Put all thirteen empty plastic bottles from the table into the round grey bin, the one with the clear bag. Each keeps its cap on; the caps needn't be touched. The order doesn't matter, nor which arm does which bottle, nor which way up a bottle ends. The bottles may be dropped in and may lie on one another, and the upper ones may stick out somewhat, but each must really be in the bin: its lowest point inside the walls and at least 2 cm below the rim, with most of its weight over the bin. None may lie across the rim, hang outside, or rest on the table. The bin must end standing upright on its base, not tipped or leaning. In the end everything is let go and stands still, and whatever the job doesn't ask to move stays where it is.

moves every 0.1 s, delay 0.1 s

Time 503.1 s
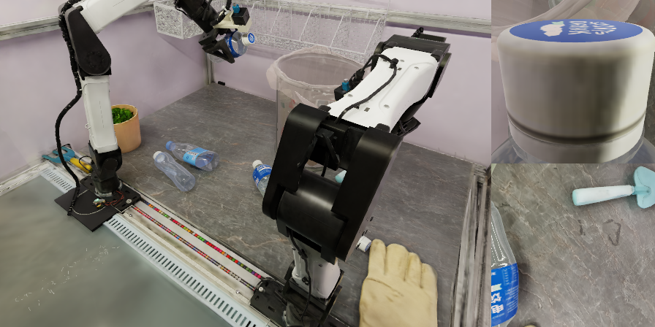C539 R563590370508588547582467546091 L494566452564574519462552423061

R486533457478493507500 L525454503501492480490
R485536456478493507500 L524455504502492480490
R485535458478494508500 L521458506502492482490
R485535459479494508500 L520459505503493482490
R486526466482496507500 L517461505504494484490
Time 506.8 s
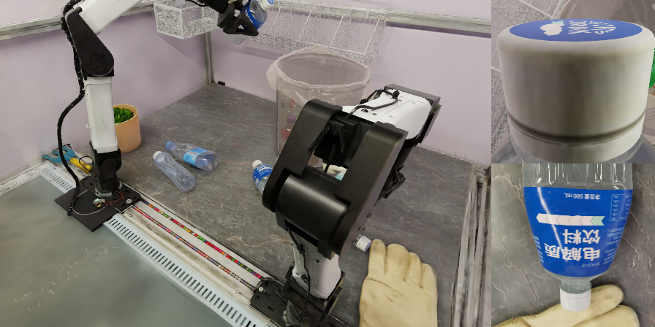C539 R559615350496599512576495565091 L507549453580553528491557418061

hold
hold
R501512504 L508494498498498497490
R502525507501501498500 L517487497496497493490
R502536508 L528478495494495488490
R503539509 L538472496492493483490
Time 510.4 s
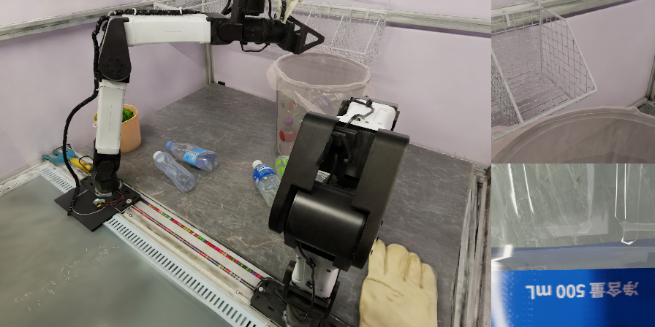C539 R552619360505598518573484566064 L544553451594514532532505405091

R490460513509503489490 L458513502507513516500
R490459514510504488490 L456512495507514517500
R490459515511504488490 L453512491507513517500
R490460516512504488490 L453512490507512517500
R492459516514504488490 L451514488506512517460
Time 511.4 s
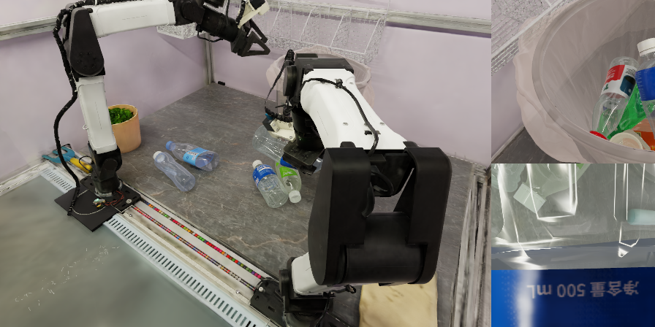C539 R536599371525589537562456565064 L513564457588544520508527404052

R497459516518504490490 L449524481503511519500
R498458517519505490490 L448524480503512519500
R498458517520505491490 L448524479502512518500
R498456519521505492490 L448525479501512518500
R499456520522505492490 L448526478500512518500
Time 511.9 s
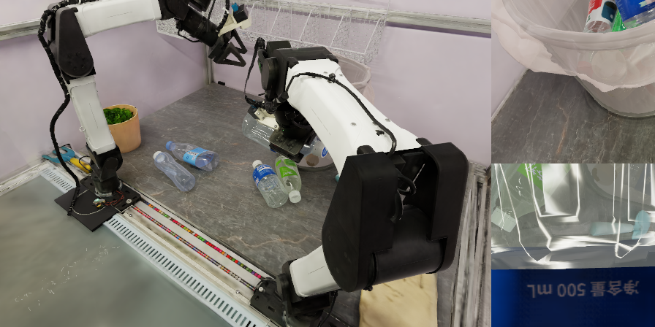C539 R531591375533581548556442559063 L497572455578560517494534406052

R499455520523505493490 L449525477500512518500
R500455521523506494490 L448525476499512519500
R501455521524506494490 L447525475499513519500
R501454521524507495490 L447525476498512519500
R502454521524507496490 L446527476497511519500
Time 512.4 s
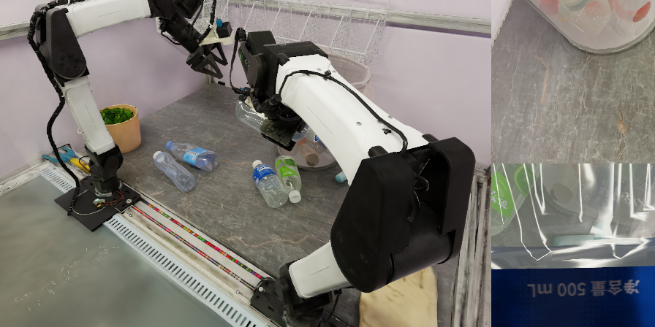C539 R527583380539570560551429549063 L481581453566574512477535409052

R504453521525508498490 L445527476497511520500
R506453520525508499490 L446527475497510520500
R507453520525509500490 L445526475497510520500
R508453520525509500490 L445526475496510520500
R508453520525509501490 L445526476495510520500
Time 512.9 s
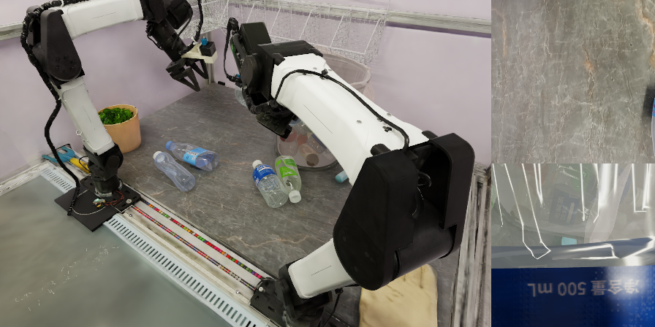C539 R527576385544557569550420535063 L465590450551586508462530413052

R509452521526508502490 L446526475494509520500
R510452521526507503490 L446527474494509521500
R511453521525507503490 L446526473494509520500
R513455520524507504490 L447526473493509520500
R513458519522507504490 L449526474492508519500
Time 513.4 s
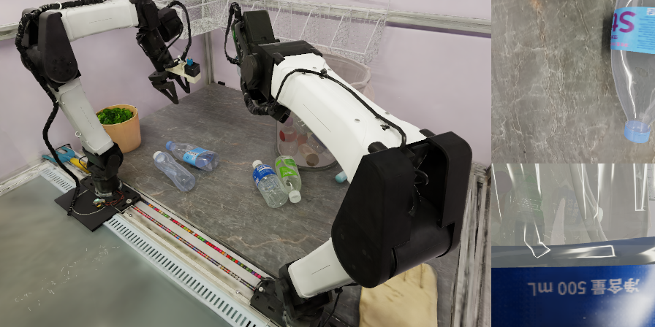C539 R527568392546545577553417517063 L449600448532595504450521416052

R512461517520506503490 L454524474492507518500
R510464515518505503490 L460520475492506515500
R509466512517504503490 L469517476493505512500
R509467510516504503490 L476515478493504509500
R508469509514503503490 L481514479493503507500
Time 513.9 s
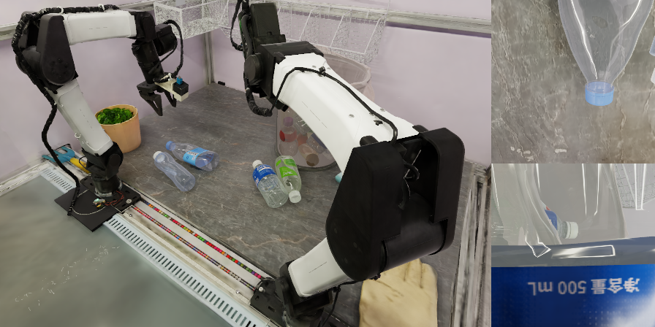C539 R529564398547537580556417505063 L438609445516599501442511419052

R507471508513503502490 L484511481493502505500
R506472507512502502490 L485509482494501505500
R506471506513502502490 L486507482494501504500
R507471505513502503490 L486507482494501504500
R507472505512502503490 L486507482493501504500
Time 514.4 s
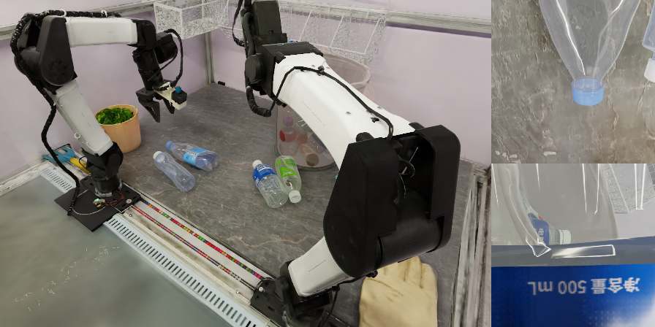C539 R529562400547534581557418502063 L436614444513599501441508420052

R507473504511502502490 L487506481493501504500
R506474503511502502490 L487503482493501504500
R506474503511502502490 L488501482493501503500
R506474502510502502490 L488500481493501503500
R506475501510503502490 L488500481492501503500
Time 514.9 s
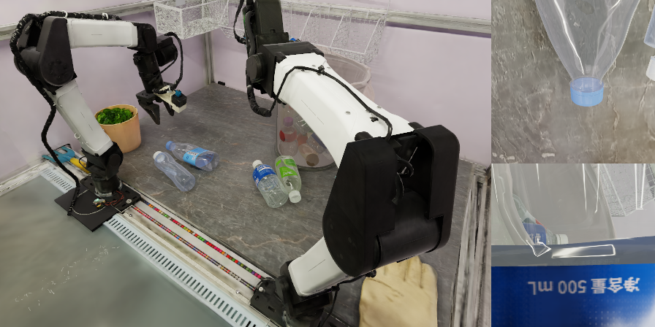C539 R530561401547533582557418501063 L435615445512599502440508420052

R506475501510503501490 L488500480492501503500
R505476501509502501490 L489500481492500503500
R505479500508502501490 L492500482493500503500
R504483499506502501490 L494500486494500502500
R503490498504502501490 L497500491496500501500
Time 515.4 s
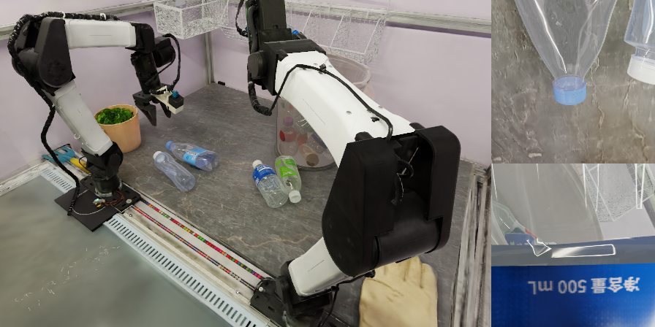C539 R530557402547529583558419495063 L433615442510599498440505420052

R502495497 L499500494
R501498497 L500500497
R501499498
hold
hold
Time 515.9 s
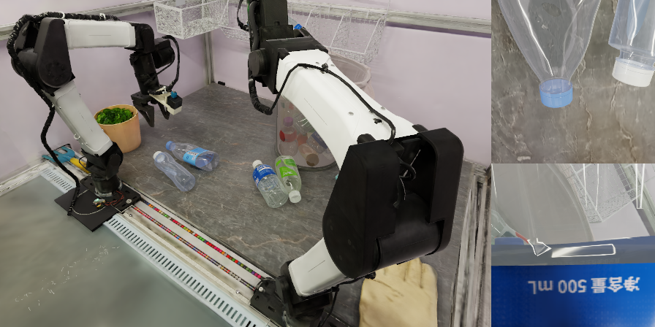C539 R531555401549526583558419492063 L432615440509599495440502420052

hold
hold
hold
hold
hold
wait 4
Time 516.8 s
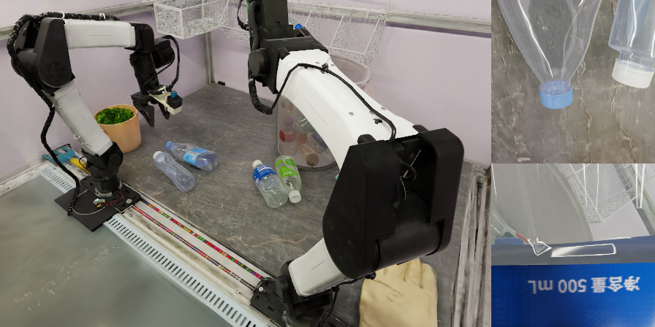C539 R531555401549527583559419491063 L432615440509599495440502420052

hold
hold
hold
R503493506502499503490 L504514504500499500511
R507486512505499507490 L507528508500498500511
R506487512505499507490 L507527508500498500506
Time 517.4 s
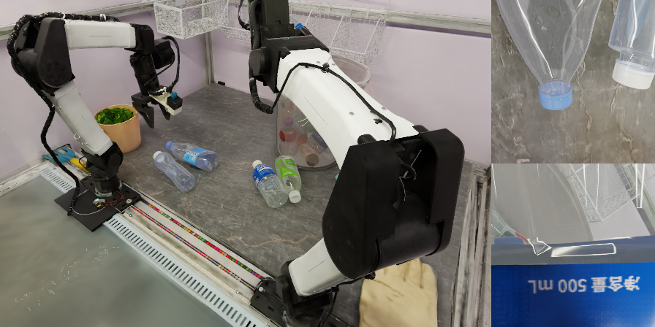C539 R532554401549526583560420490063 L432617439509599495440501420059

R507487521507498510490 L510529511
R508487528507497513490 L512530513502497499500
R509486529508498513490 L510529511501497499500
R509484532510497514490 L510534508501497499500
R509485534511495516490 L511536506502498499500
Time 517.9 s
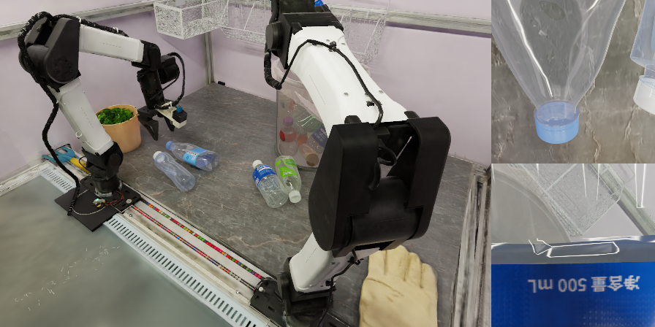C539 R539545408548524585569430481063 L433629441509599494442500419062

R509487534510496515490 L510534504
R510487537512495516490 L510531505
R510488540513495517490 L510528507503499498500
R510489537513495515490 L509524506503499499500
R512491539514495516490 L508519505
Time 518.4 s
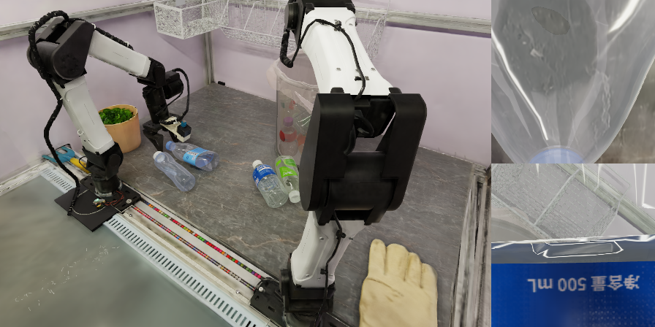C539 R547540419543522587581447473063 L435641441509599494442500418062

R512493541515494517490 L508514505
R511493538514495515490 L506510505
R512497540514494516490 L504508503
R512501541515494516490 L503506502
R513501538515494515490 L502505501
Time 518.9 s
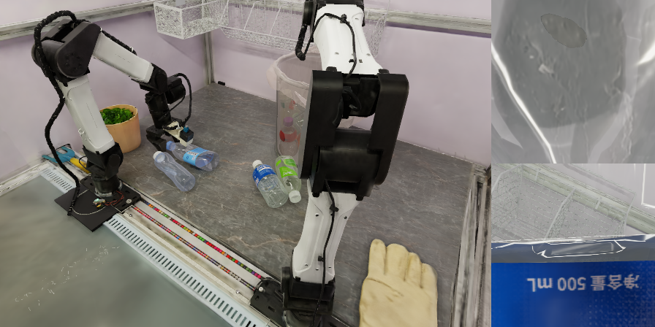C539 R554539432538518591589468469063 L436644442510599496442503418062

R513508538515494514490 L501505500
R512512538515494514490 L501505500
R512512536515494514490 L501504500
R512522536514494513490 L500502500500499501460
R511529534513494513490 L500501500500500500460
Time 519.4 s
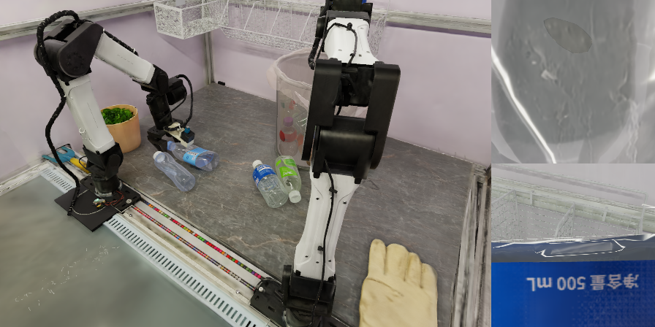C539 R562543444533511594594490468063 L437645442510599495443502418053

R508531529511495511490 L500501501500500500460
R506530525510495509490 L499501500499500501471
R502519517507496505490 L499492500499500501472
R499510511506497502490 L498484500500500501472
R498505507504497500490 L498471502
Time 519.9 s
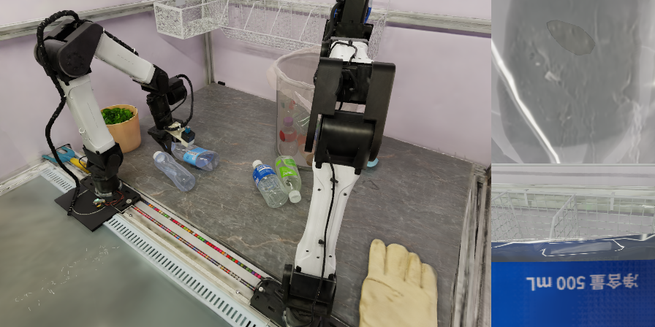C539 R566552452530506595595505469063 L437645442510599495443502418029

R498506506503498500490 L498459504
R498510505501498500530 L501448506502500498490
R498512505500498499530 L501444503502500497490
R499513505499498499526 L500457498
R495507492 L503462495500500495490
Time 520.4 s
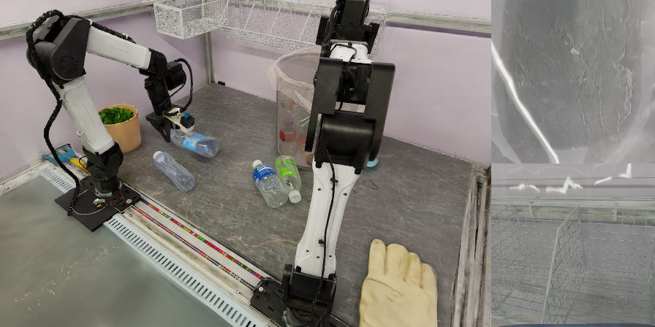C539 R566551452529502596596507471091 L438632444511599497443504418029

R492500478 L507462494499499493490
R484496465495500499500 L510463496500499491490
R477480454494501498500 L512465499501499490490
R473471450493501497500 L510471497501499491490
R477477461494501497500 L508477497500499493490
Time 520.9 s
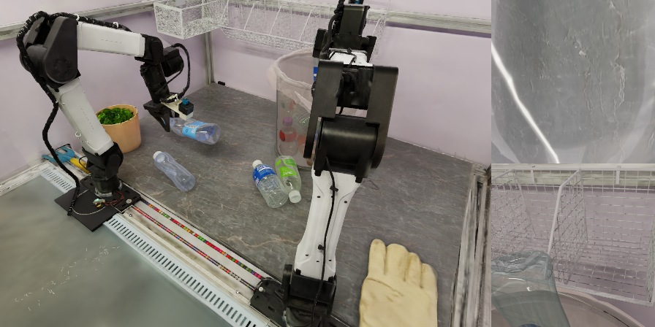C539 R562556445528509596596506472092 L440623443515599497444506418029

R477496465488501497500 L506481498501499494490
R477514466482502498500 L505484500501499495490
R472523462477502498500 L504485501502500495490
R477515467482502498500 L504485501502500495490
R479511464483502497500 L505485501502500495490
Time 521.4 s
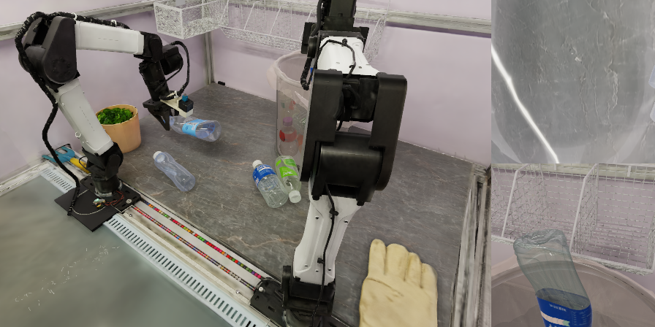C539 R552552433527519594596501472092 L440621442517598495444506417029

R478513462481502496500 L504488501502500496490
R475515460479502496500 L502493500
R472514458478501496466 L501498500
R473512456478501495466
R478507458480501495482
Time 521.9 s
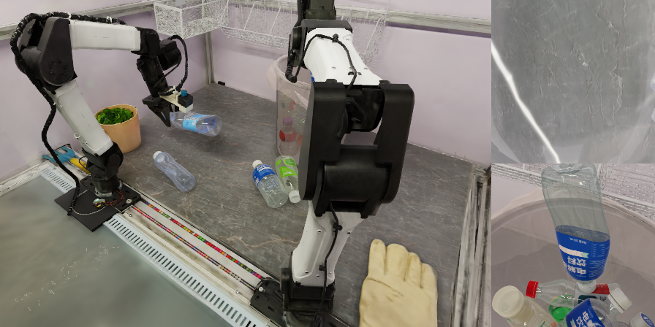C539 R541559424526539588596493474067 L441617442521598497445509417029

R478510458479500495500
R479513458478500495500
R482513462481500495500
R482519464479499495500
R482526466477498495500
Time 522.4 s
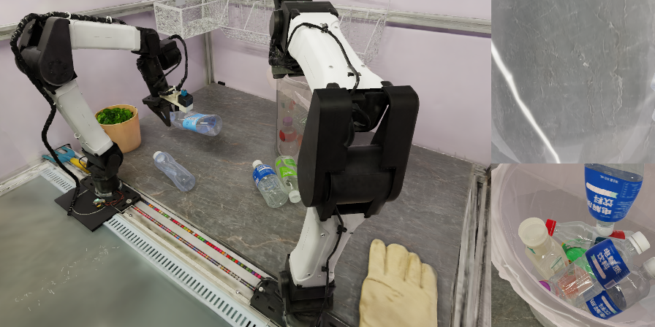C539 R530564413525557579597483482058 L441617442521598497445509417029

R487520472480498496500
R485528476478496497500
R485533477476495497500
R487527480480495498500
R484530482479493499500
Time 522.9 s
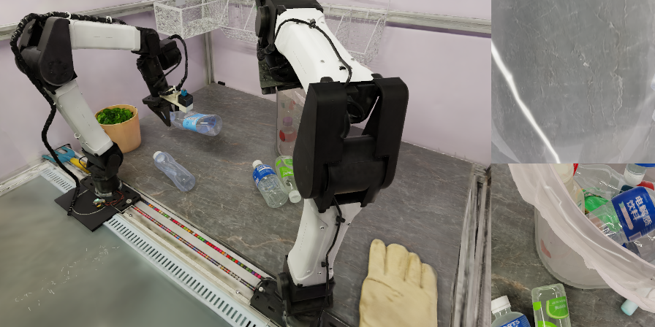C539 R523574408522573565597477492058 L441617442521598497445509417029

R483531483478492500500
R485524485482492500500
R483529486480490501500
R482532486478489502500
R485526487481490501500
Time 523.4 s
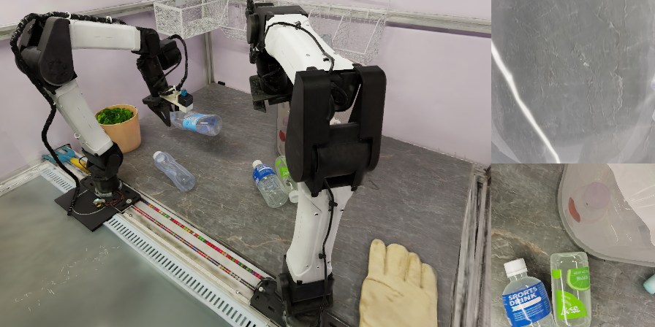C539 R518586406516585550598479503058 L441617442521598497445509417029

R484531488479489502500
R484533487478488503500
R487525488481489503500
R489529489480489504500
R490527489481489504500
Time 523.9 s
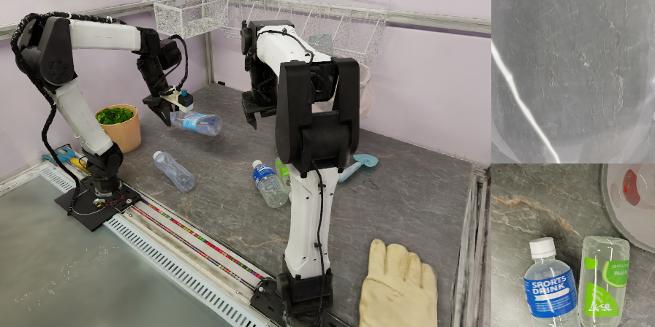C539 R512599408508594533597486518058 L442617442521598497445509417029

R492526491481490505500
R495520489484492503500
R498516488487494502500
R499512486490495501500
R501511488491495501500
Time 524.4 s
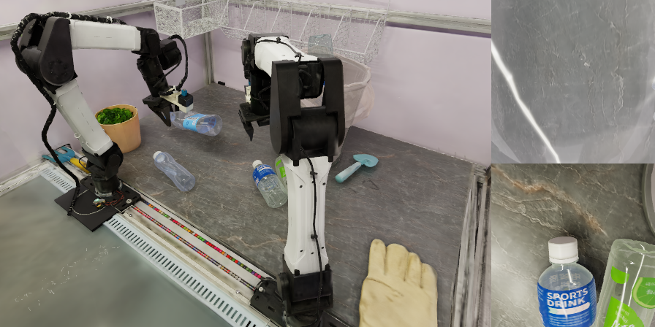C539 R509608410501598521596493527058 L442617442521598497445509417029

R502513487491496500500
R502515487491496500500
R501516486490496500500
R501516486490496500500
R502516486490497500500
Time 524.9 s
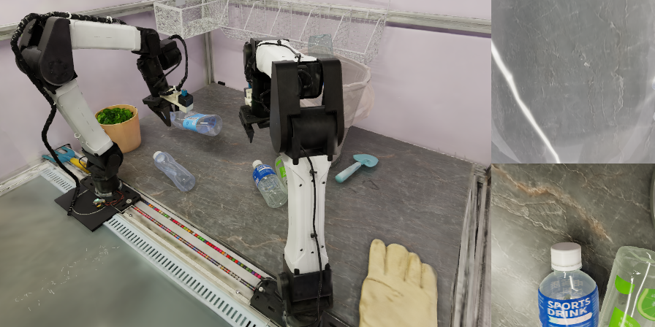C539 R509611411498598520595495529058 L442617442521598497445509417029

R502515485490497499500
R502512484490497499500
R502509483491498499500
R502507483491498499500
R502506482491498499500
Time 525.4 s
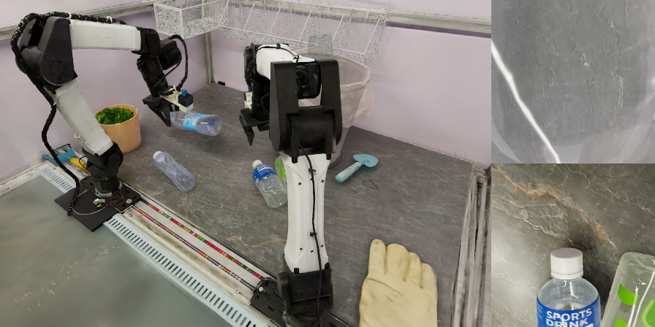C539 R509614412498598519595496531058 L442617442521598497445509417029

R502506482491498499500
R502506482491498499500
R502506484492498499500
R502505486493499499500
R502504489495499499500
R501502493497500499500
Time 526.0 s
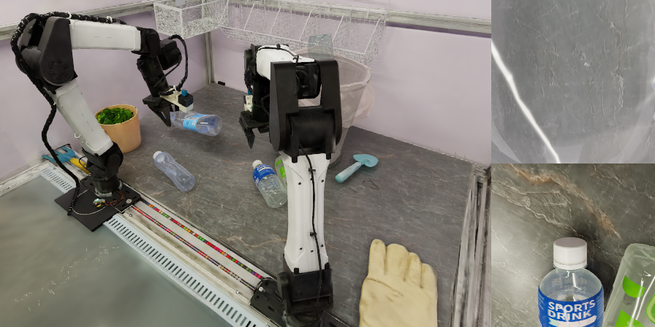C539 R509615409498599515595497532058 L442617442521598497445509417029

R501501496
hold
hold
hold
R500498501
R500498501
hold
R500498501
R499498501
R499498501
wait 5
R499511505500500499506 L502491500500502496490
R497523510500499497506 L504483501501503492490
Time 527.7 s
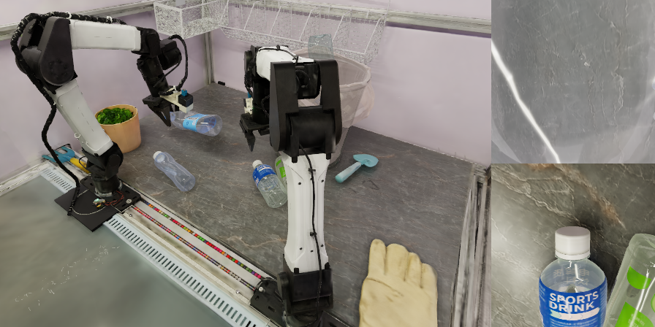C539 R510615408498599512595498533059 L441617442521598497445510417029

R497535512500499496500 L509469500501505485490
R498544512499499494500 L514459497501508480490
R498536509499499495500 L513464493500508482490
R499535509500500497500 L517462490500507481490
R501536509 L520462488498506480490
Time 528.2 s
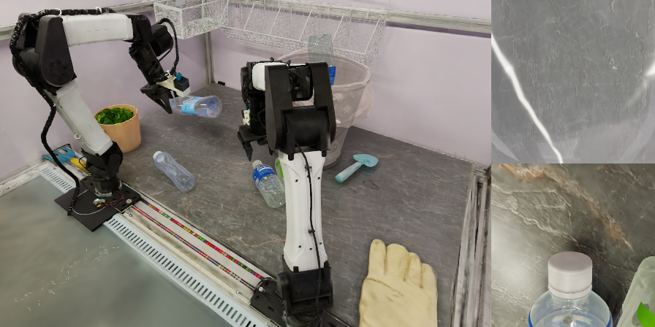C539 R509626410502599511594495533064 L444607446535594501446521419029

R501537507 L520462490498505481490
R502537507 L524459491499502480490
R502533508 L527458490498501480490
R502529507 L530457490497499479490
R501524505 L534455491497497479490
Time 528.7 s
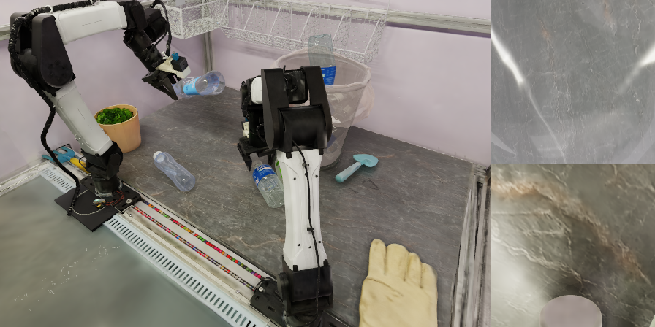C539 R509637412502599512594494533064 L450595446552585501450531419029

R501520504 L537456490496496479490
R501517503 L540455492496495479490
R502514501 L530464494497496483490
R502512499 L531464496497495484490
R502511498 L533462496497494484490
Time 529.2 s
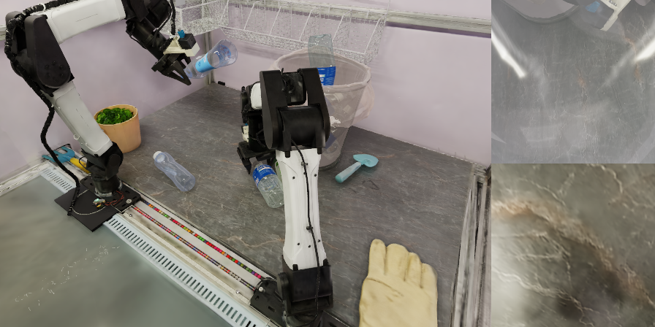C539 R509640414502599514594494533064 L461583446566575502462536415029

R502510498 L540456496497493482490
R502510498 L531464497498495484490
R502509498 L532465499498494484490
R502506498 L535464499497493484490
R501502499 L541458499497493482490
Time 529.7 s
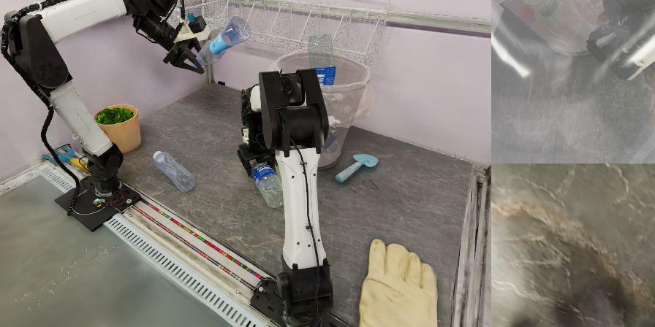C539 R509643413502599512594494533064 L472574445574567506475535410029

L532464501499494485490
R501499501500499499460 L533467506499492486490
R500499500500499500460 L536468506498490486490
R500499500500500500460 L543463505498490484490
R500499500500500500473 L546460506498489482490
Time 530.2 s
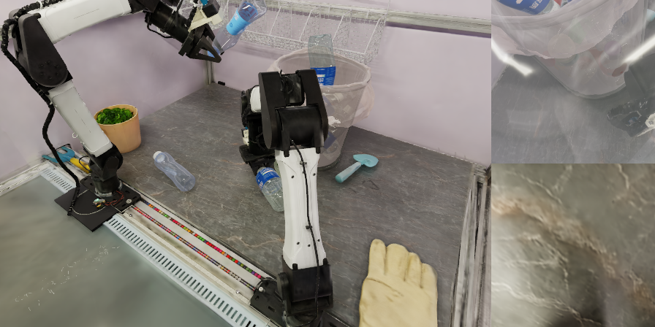C539 R509643413503599512594493533027 L484566443581558508487531406029

R500499500500500500474 L547459508498487481490
R500499500500500500474 L546460508498487481490
R500491500 L547462508497487480490
R499483499 L548462509497486479490
R499477499 L547463508497487479490
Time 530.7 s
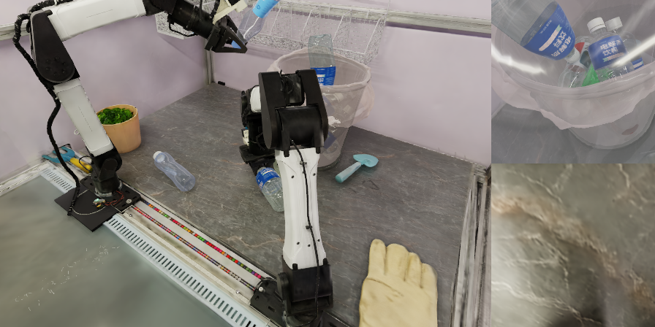C539 R509643413503599511594493533027 L501560443586548514503524403029

R499465501 L548467508497487479490
R499455501503499500490 L548470508498487478490
R499449499503499500490 L548472507498487477490
R501449491508497499490 L547478506498488477490
R503450483512495497490 L545484506498489477490
